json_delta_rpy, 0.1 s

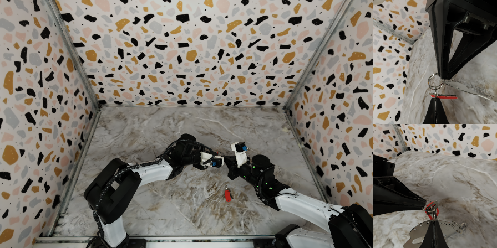R 312 -110 138, 74 58 -34, 56 -81 -18, 2. L 331 -66 141, 37 -84 -39, -70 3 -71, 2. Camera -115 75 875, 64 -2 -77, -1 -100 2

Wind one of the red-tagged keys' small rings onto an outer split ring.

{"right": {"position": {"x": -1.4, "y": -0.4, "z": 0.9}, "rotation": {"roll": -1.9, "pitch": 2.8, "yaw": 0.5}, "grip": 0.01}, "left": {"position": {"x": 0.7, "y": 0.5, "z": 0.3}, "rotation": {"roll": 0.9, "pitch": -1.1, "yaw": -0.3}, "grip": 0.00}}
